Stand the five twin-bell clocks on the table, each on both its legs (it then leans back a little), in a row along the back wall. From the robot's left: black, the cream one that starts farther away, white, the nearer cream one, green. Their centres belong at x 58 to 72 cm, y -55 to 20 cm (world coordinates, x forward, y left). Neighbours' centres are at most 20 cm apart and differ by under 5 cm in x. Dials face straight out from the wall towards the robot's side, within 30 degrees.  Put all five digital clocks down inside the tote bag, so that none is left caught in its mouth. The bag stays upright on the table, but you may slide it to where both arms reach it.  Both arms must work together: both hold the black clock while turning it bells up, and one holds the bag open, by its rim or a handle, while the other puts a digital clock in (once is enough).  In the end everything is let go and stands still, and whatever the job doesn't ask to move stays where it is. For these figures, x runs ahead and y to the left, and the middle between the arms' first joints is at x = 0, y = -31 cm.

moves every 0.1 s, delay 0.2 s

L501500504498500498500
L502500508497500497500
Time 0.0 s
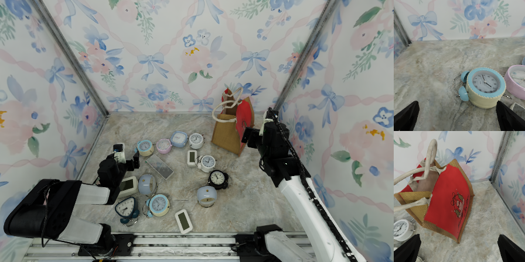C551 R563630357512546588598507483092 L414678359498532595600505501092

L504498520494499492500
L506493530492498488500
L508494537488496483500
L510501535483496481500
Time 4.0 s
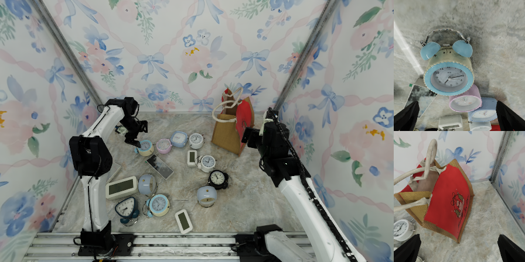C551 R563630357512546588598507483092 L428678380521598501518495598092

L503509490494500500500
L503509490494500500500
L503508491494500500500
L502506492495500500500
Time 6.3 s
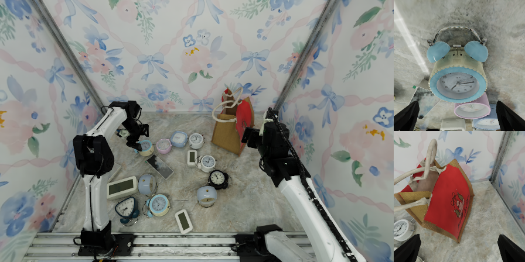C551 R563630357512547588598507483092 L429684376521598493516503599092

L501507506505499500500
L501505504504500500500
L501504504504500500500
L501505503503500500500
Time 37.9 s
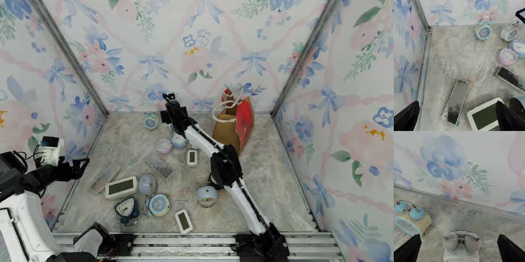C551 R466657416471544585595503531091 L386637327506560580600500493092

R526487475499495493500
R519489482501495494500
R520493482500493492500
R523500482499491490500
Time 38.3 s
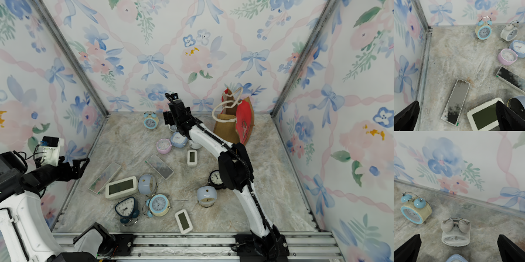C551 R472652407471548583595500532091 L386637327506560580600500493092

R527509477496490487500
R528510474496489487500
R528510471496488487500
R528514468495488486500
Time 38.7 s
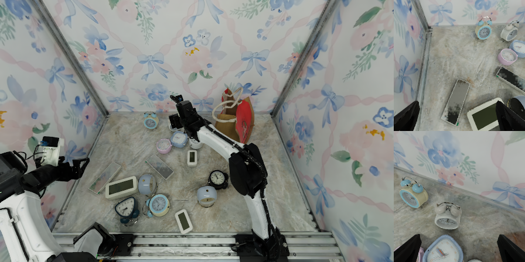C551 R481651401471552580592493538091 L386637327506560580600500493092

R518512477496490489500
R518514477495489489500
R520518474494488489500
R525523468492488487500
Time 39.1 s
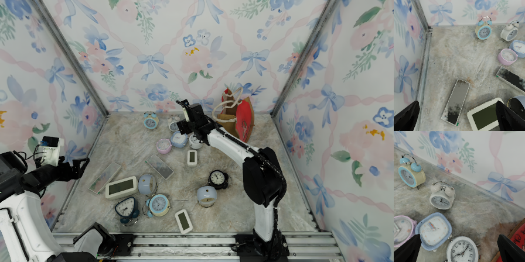C551 R489652392470558576588485546091 L386637327506560580600500493092

R528521466492486487500
R527518466491484487500
R524519467491484488500
R523521465490484488500
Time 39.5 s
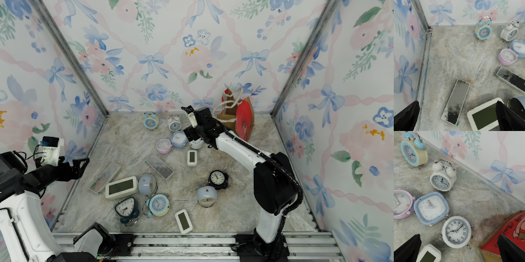C551 R498655383469565569581480555091 L386637327506560580600500493092

R522524461489483488500
R522525459489482488500
R523524458489482490500
R522524456488482491500
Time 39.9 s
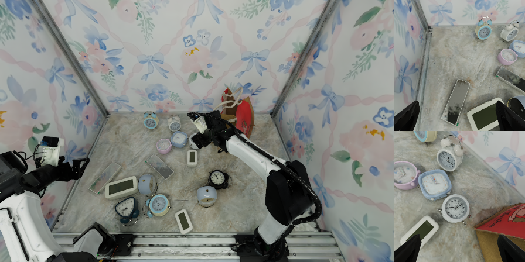C551 R506657374468573560571477566091 L386637327506560580600500493092

R521524454488482492500
R513520465490485494500
R512521463489484495500
R513522460489483495500
